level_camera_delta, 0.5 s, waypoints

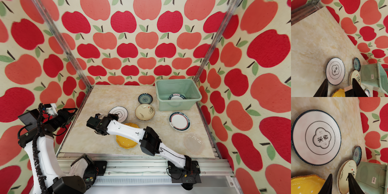R -218 655 348, 7 62 78, 33 -75 57, 27. L -439 527 315, 14 49 86, 60 -73 32, 40. Camera 793, 0 77 63, 100 0 0

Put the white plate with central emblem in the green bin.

R456560480502487494499 L500500500500500500501
